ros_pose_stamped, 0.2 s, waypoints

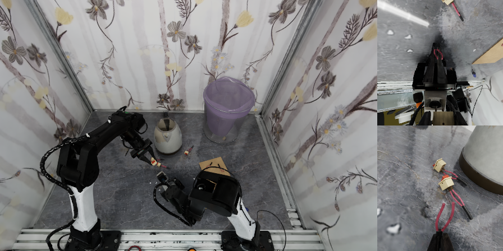R 258 40 23, 80 47 -38, 58 -77 26, 5. L 294 96 146, -36 -55 -75, 61 -75 26, 21. Camera -114 -52 864, 65 -2 -76, 0 -100 2
right_pose: {position: {x: 0.2584, y: 0.0397, z: 0.0226}, orientation: {x: -0.762, y: -0.330, z: -0.553, w: 0.069}}
right_gripper: {position: 0.0048}
left_pose: {position: {x: 0.2938, y: 0.0959, z: 0.1457}, orientation: {x: 0.895, y: 0.275, z: -0.269, w: 0.227}}
left_gripper: {position: 0.0208}

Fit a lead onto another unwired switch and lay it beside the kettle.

right_pose: {position: {x: 0.2651, y: 0.0659, z: 0.0726}, orientation: {x: -0.725, y: -0.307, z: -0.611, w: 0.086}}
right_gripper: {position: 0.0000}
left_pose: {position: {x: 0.2918, y: 0.0959, z: 0.1513}, orientation: {x: 0.895, y: 0.275, z: -0.269, w: 0.226}}
left_gripper: {position: 0.0000}
